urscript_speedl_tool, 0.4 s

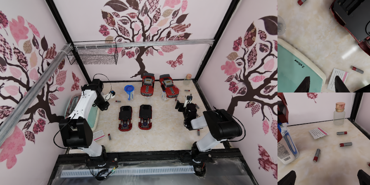R 348 753 535, 15 29 95, 99 4 -16, 92. L -268 679 452, 0 98 18, 72 12 -68, 40. Camera 860, -2 76 65, 100 3 0

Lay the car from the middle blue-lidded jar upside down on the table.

speedl(in_tool([-0.018, -0.007, -0.094, -0.10, 0.08, 0.28]), a=5) # right
rq_move(0) # right
speedl(in_tool([-0.001, 0.003, 0.000, -0.01, 0.00, 0.00]), a=5) # left
rq_move(147) # left
